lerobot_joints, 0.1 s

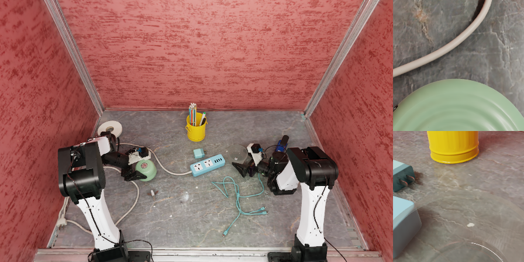R joints 4 128 39 70 -45 -9, 419 -157 34, 62 75 -24, 76 -64 -5, 95. L joints 15 115 71 -50 43 96, 352 279 45, 12 -67 -74, -99 -17 0, 85. Camera -127 56 885, 64 -1 -77, 0 -100 1
{"right_j1.pos": 4.1, "right_j2.pos": 127.9, "right_j3.pos": 39.1, "right_j4.pos": 70.3, "right_j5.pos": -45.2, "right_j6.pos": -9.4, "right_grip.pos": 99, "left_j1.pos": 14.7, "left_j2.pos": 115.5, "left_j3.pos": 71.0, "left_j4.pos": -49.8, "left_j5.pos": 42.5, "left_j6.pos": 96.4, "left_grip.pos": 89}

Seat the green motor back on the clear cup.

{"right_j1.pos": 4.3, "right_j2.pos": 127.1, "right_j3.pos": 39.2, "right_j4.pos": 72.8, "right_j5.pos": -45.2, "right_j6.pos": -9.1, "right_grip.pos": 100, "left_j1.pos": 14.6, "left_j2.pos": 110.8, "left_j3.pos": 76.6, "left_j4.pos": -59.9, "left_j5.pos": 42.7, "left_j6.pos": 96.4, "left_grip.pos": 83}
